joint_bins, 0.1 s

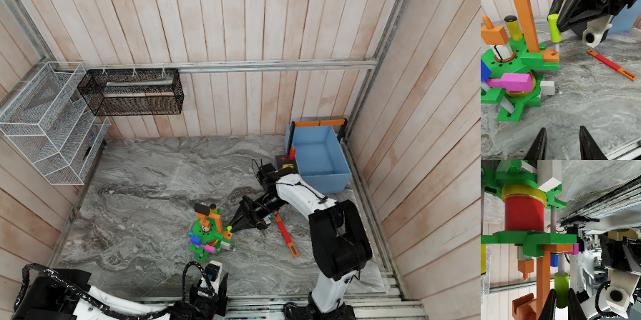R joints 21 100 70 -64 -63 85, 225 -60 167, -35 82 -44, -92 -39 1, 13. L joints -98 94 47 -22 -63 -67, 103 -19 114, 86 -30 -42, -33 -94 0, 32. Camera -115 -96 903, 63 1 -78, -2 -100 -3

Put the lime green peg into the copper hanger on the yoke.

128 128 128 128 128 128 0 128 128 128 128 128 128 88
